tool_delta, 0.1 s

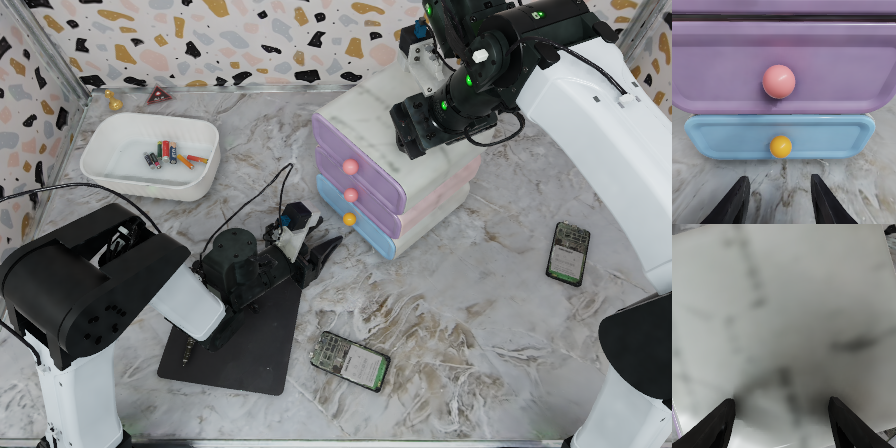R 114 456 400, -18 91 39, 91 0 42, 66. L -26 636 348, 74 21 64, 66 0 -75, 45. Camera 697, -1 87 50, 100 2 0

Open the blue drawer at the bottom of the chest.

R497500504500498500499 L479499492499494500499
